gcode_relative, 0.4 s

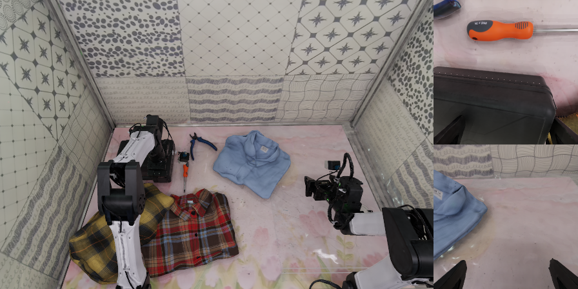R 386 -298 84, 90 9 -43, 6 -100 -6, 94. L 468 298 70, 21 0 -98, -98 1 -21, 93. Camera -112 77 893, 64 0 -77, -1 -100 -1

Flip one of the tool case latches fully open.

T2 G91 G1 X-5.8 Y0.3 Z-1.7 A0.0 B0.3 C0.0 S93.8
